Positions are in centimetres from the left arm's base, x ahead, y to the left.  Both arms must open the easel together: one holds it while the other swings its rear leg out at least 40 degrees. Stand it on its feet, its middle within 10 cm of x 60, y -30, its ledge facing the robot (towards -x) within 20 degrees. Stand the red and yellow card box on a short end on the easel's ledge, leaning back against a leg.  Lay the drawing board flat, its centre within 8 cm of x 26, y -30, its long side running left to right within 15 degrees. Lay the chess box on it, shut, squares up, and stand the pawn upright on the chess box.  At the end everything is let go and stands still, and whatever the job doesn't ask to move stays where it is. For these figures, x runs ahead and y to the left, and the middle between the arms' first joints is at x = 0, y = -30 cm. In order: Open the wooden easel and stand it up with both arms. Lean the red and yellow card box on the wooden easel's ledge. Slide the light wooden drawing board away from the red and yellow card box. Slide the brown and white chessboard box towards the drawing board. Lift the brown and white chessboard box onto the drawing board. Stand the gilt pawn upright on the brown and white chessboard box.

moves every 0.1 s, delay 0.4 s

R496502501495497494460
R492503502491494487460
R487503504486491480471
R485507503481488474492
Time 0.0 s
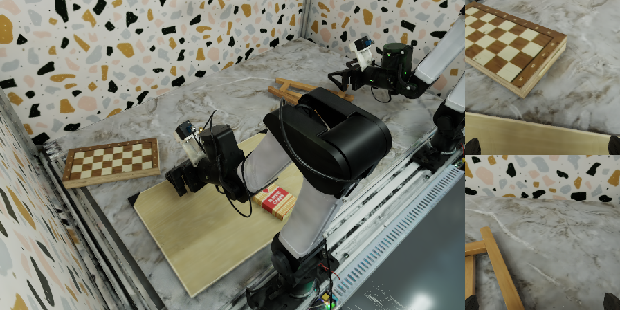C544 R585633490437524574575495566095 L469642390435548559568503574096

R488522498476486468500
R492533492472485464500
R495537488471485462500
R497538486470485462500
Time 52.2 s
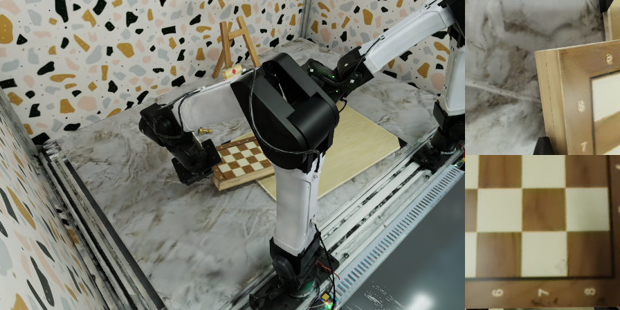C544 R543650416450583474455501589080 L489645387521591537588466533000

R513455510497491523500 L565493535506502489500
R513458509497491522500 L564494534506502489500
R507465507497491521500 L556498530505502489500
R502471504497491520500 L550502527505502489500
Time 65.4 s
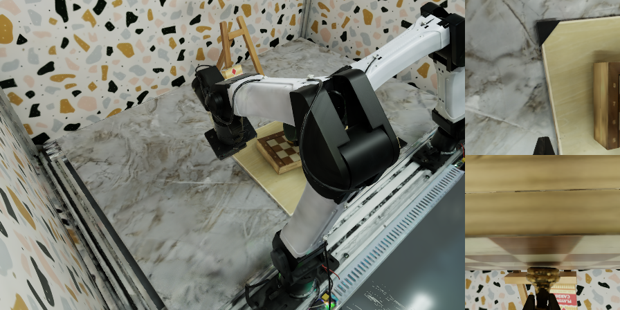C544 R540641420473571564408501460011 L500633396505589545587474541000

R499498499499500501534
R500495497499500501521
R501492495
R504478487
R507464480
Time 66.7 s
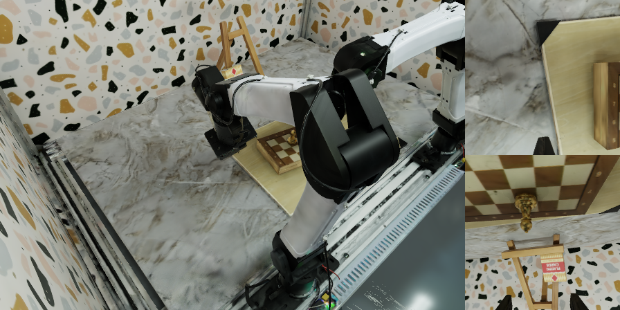C544 R540619412469572562409496459044 L500633396505589545587474541000

R502502500
hold
hold
hold
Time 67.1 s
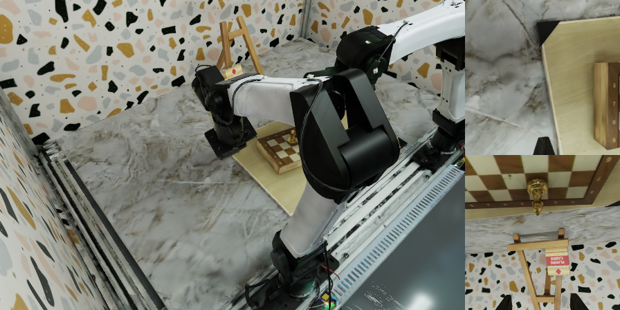C544 R542617413472572564409500459044 L500633396505589545587474541000

hold
hold
hold
hold
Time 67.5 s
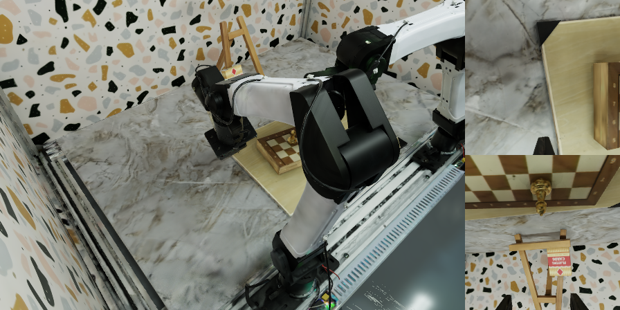C544 R543617413472572564408500460044 L500633396505589545587474541000

hold
hold
hold
hold
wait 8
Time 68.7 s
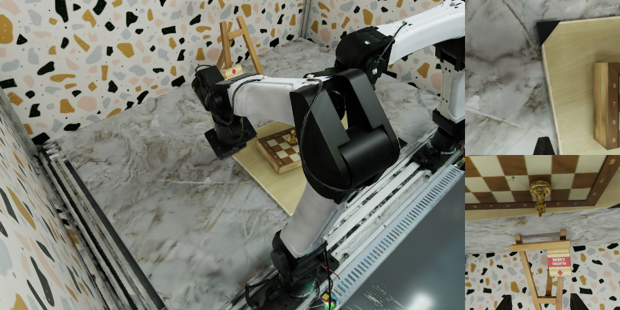C544 R543617413473572564408500460044 L500633396505589545587474541000

done
